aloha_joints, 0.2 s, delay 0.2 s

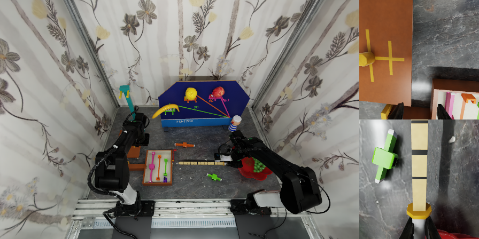R joints 15 79 51 -58 -10 -74, 213 -214 85, 0 18 -98, 100 -1 0, 14. L joints -3 94 71 -58 -4 -5, 331 301 115, 18 9 -98, 2 -100 -8, 42. Camera -119 86 912, 63 -2 -78, -1 -100 1
[-0.054, 1.637, 1.248, -1.005, -0.078, -0.083, 0.44, 0.268, 1.382, 0.894, -1.020, -0.172, -1.284, 0.14]

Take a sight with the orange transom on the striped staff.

[-0.189, 1.641, 1.282, -1.058, -0.049, 0.153, 0.39, 0.268, 1.382, 0.894, -1.020, -0.172, -1.284, 0.00]
